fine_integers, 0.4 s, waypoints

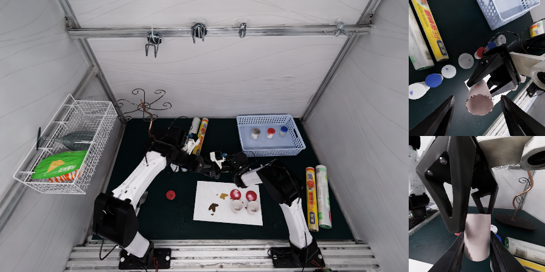R 342 87 142, -6 99 10, 100 6 6, 36. L 339 105 174, 23 -51 -83, -51 -79 35, 79. Camera -83 62 905, 62 0 -78, -1 -100 -1
34180,8707,14201,-10652,-12007,-12517,3580,33858,10455,17440,25491,-6228,5006,7886

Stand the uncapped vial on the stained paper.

34182,8707,14185,-10665,-12003,-12505,2286,33828,10351,17566,25393,-6203,4986,3858
